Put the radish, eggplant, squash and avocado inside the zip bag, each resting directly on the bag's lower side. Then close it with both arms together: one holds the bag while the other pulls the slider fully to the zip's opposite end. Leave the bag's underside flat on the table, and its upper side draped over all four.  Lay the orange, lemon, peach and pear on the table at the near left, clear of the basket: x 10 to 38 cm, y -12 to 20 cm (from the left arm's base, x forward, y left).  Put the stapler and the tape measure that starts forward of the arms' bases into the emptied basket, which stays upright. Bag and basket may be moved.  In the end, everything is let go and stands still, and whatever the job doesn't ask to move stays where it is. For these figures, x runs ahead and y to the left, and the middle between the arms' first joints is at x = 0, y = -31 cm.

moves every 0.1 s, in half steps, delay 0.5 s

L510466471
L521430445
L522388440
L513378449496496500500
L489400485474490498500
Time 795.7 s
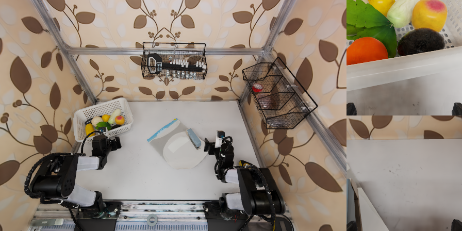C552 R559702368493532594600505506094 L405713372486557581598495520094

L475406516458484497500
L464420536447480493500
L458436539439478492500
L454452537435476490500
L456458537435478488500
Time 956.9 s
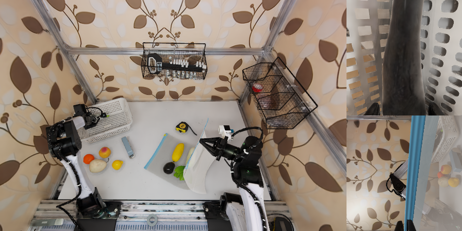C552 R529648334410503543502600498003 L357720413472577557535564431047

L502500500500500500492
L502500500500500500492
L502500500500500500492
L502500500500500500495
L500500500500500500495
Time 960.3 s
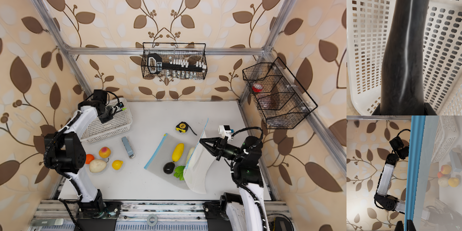C552 R529648334410503543502600498003 L400688397475585546551552431035

L545464443494486496500
L546468441492486497500
L546474439492484497500
L556476434490482495500
L541482443492486497500
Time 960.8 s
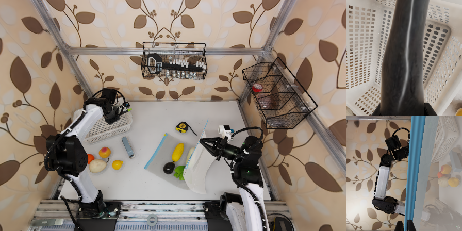C552 R529648334410503543502600498003 L412684391477588541557546432035

L540488441492486497500
L542498441490484497500
L552502437490484497500
L539498445490488499500
L539506447490486499500
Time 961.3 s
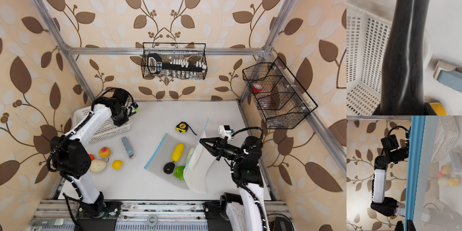C552 R529648334410503543502600498003 L427682384479591537562541434035

L539514447488484499500
L551524445486484497500
L537524452486488501500
L539528451486488499500
L541530449486486499500
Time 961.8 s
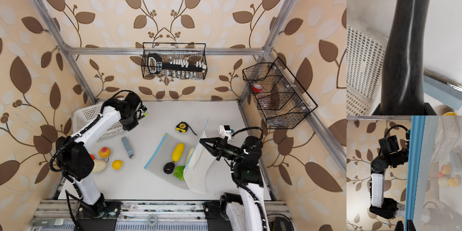C552 R529648334410503543502600498003 L440683377482593533567536435035

L553536445484486497500
L539532449484490499500
L539532449484490499500
L541530447484488499500
L551536443484486499500
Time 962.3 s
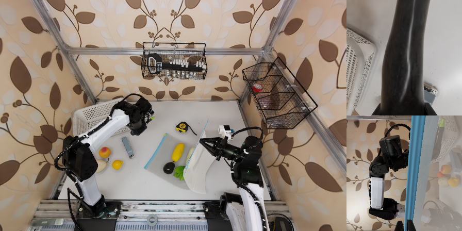C552 R529648334410503543502600498003 L451686371483594530573532439035

L539530449484490501500
L539528451484488499500
L541524453486486499500
L551530449484486499500
L533526452484490501500
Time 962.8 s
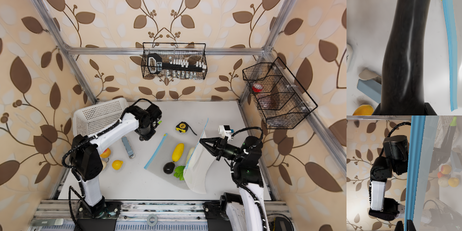C552 R529648334410503543502600498003 L465692364486596525577526442035

L535530450484490501500
L535532450484488501500
L547538449484488501500
L537560456486490501500
L522568463488492503500
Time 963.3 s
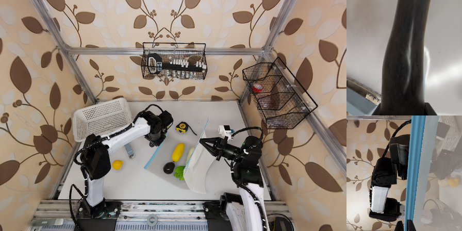C552 R529648334410503543502600498003 L477697359489597521581521445035

L502570474490492505500
L489570479490494507500
L483564483491496509500
L479552485491498509500
L479544485493500508500
